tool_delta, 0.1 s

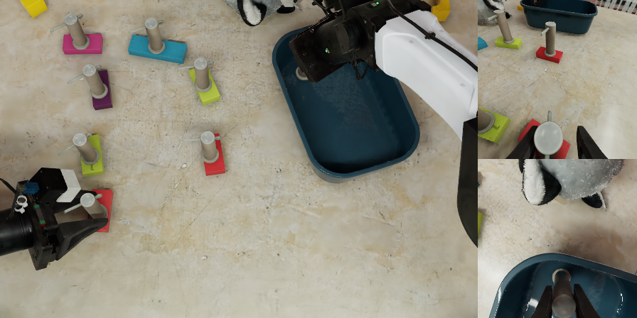R 100 791 472, -27 89 37, 82 1 58, 20. L -202 796 232, 81 45 37, 44 -6 -90, 37. Camera 853, 0 93 36, 100 0 0

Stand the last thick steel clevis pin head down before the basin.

R515497450502496499480 L547503456500502502501
